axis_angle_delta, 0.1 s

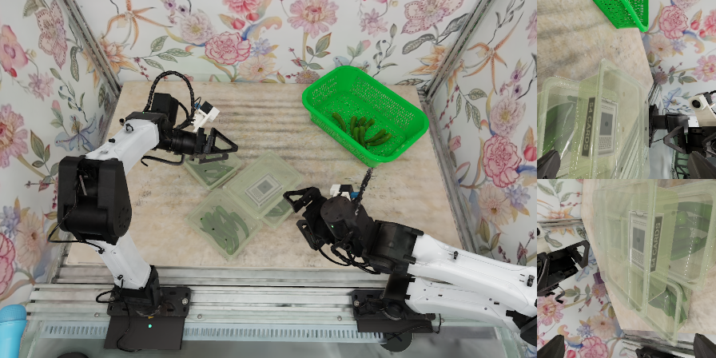R 176 -52 196, 60 61 -52, -37 -37 -85, 92. L 341 118 190, 3 -93 -38, -35 -36 87, 92. Camera -148 13 885, 51 0 -86, 1 -100 1

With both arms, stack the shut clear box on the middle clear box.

done
